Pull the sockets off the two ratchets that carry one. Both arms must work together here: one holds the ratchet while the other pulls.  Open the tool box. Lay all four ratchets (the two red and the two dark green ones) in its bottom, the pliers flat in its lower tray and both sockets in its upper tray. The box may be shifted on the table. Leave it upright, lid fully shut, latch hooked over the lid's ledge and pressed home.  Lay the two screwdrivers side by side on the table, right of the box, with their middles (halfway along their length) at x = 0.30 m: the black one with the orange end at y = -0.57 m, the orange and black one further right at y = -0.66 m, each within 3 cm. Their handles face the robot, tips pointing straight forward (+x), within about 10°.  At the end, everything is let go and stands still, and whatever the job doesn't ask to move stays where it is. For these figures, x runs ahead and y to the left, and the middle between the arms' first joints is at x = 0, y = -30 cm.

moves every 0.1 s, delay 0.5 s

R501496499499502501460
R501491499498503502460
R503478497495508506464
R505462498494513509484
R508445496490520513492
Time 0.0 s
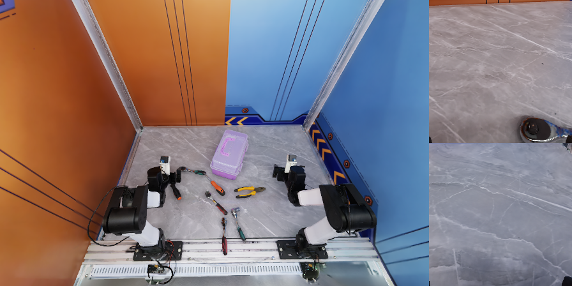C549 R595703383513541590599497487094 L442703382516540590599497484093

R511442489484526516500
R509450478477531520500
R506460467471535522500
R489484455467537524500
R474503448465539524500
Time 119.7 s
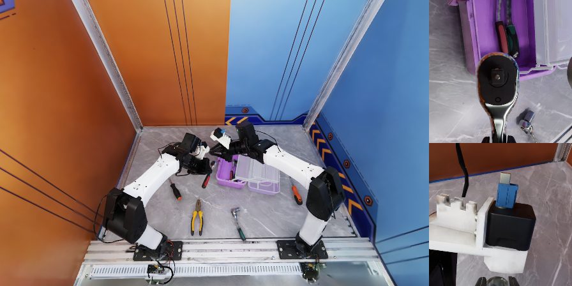C549 R498655375411542521523502597016 L494679359556581517582450472012

R581551500482497464490 L523508539507493517490
R583556496481498463490 L524510545508491521490
R584553494480498463490 L521512545508489523490
R582547493481498464490 L515513541508489523490
R579542493482497466490 L510513537507488522490
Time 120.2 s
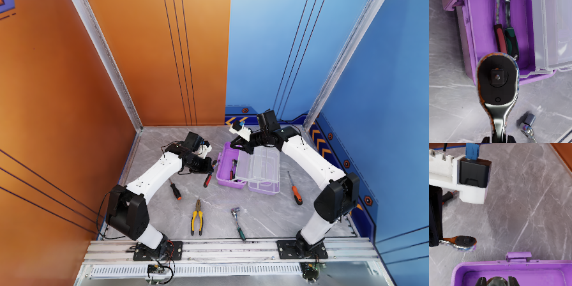C549 R524652381424560525526494596016 L498679362553583517583454470012

R571539490484498470490 L505511530506489520490
R564536489486498473490 L501509526505490519490
R549531488486498479490 L497507519504491516490
R538527491487499483490 L495506515504492514490
R523525491487499489490 L492505510503493512490
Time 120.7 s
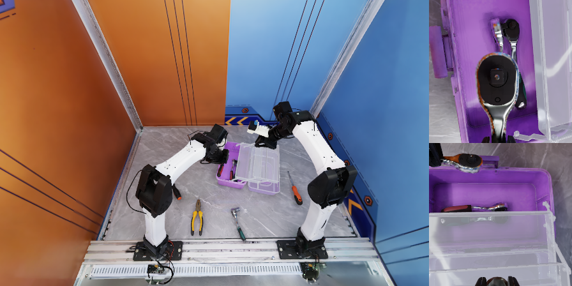C549 R554661388454586522526490596016 L512683379532591526592476469012

R513524489487499493490 L492504507502493510490
R507522489487500496490 L492503505502494508490
R505521489487500497490 L492502504502494507490
R504521489487500497490 L492502503502495506490
R504520489487500498490 L493502503502495505490
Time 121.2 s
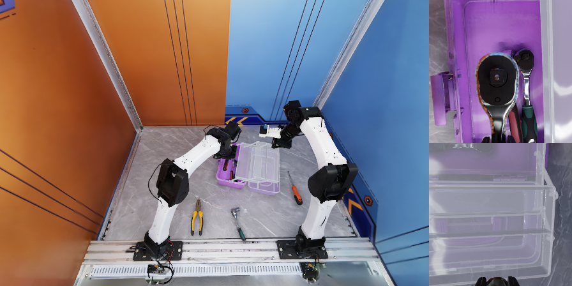C549 R572665389476595520523485596016 L516686387518593532596491473012

R503518490488501498490 L493502502502496504490
R503511491492501499490 L493502502502496504490
R502503493496501499490 L493502502502496504490
R501499495 L493502502502496504490
R500499497 L494502502501496504490
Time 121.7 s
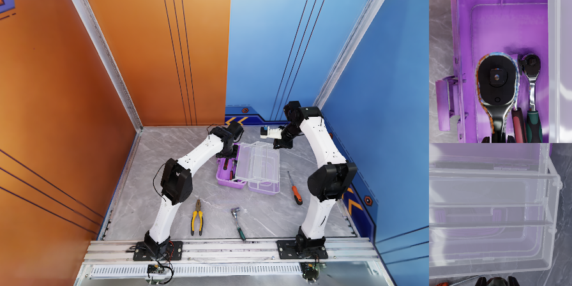C549 R573668388478596516522488597016 L516686388514593533597495474012

L495502501500497503490
L497502500
hold
hold
L501498501
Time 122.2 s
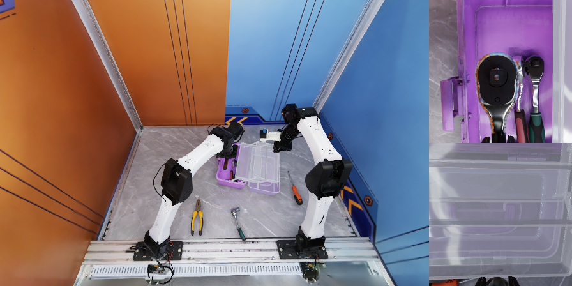C549 R574671386480597509522495597016 L516686389511593535597497477012

L501498500
hold
R500498500
R500497501
R500498501
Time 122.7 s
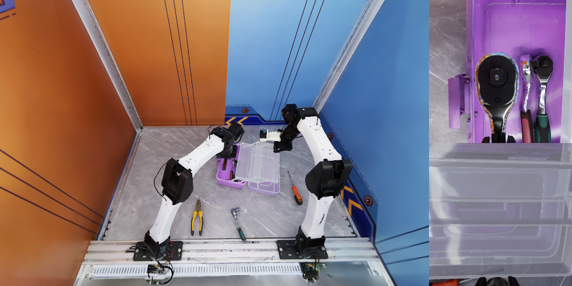C549 R574671386480597509522495597016 L515687389508594534598499478012

R499498501
hold
hold
hold
R501511500498499496490 L503514499498501501490
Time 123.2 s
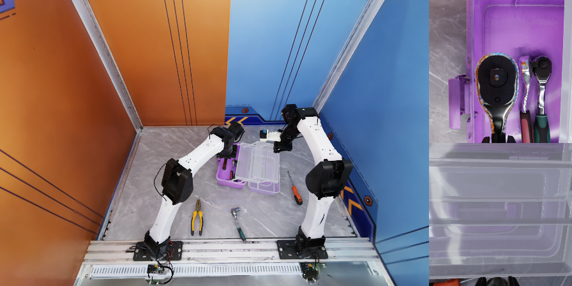C549 R574671386480597509523496597016 L515687389508593535598499478012

R501523500495499491490 L505528498495501502490
R502532500494499488490 L507541498493501502490
R501537500492499487490 L508551497491500503490
R502537501493500490490 L507548497491500502490
R504536503495501494490 L507543497492500501490
R503535502496501496490 L505536497494500499490
R502532503497500498490 L504531498495500498490
R501522504 L504528497495500496490
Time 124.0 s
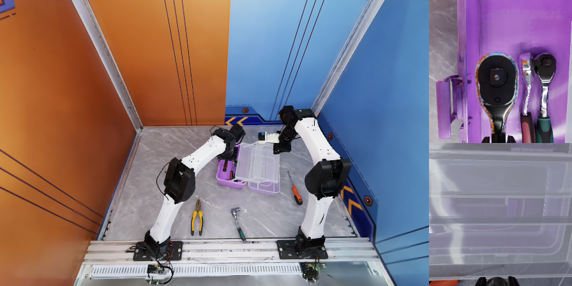C549 R574675385488599507521495598016 L516695388506595530597501478012

R500514504 L505526498495500495490
R500509503 L509522497494500490490
R500509501 L513517496494500486490
R500509499497500499490 L516513495494500482490
R500509499497500499490 L518508496494500479490
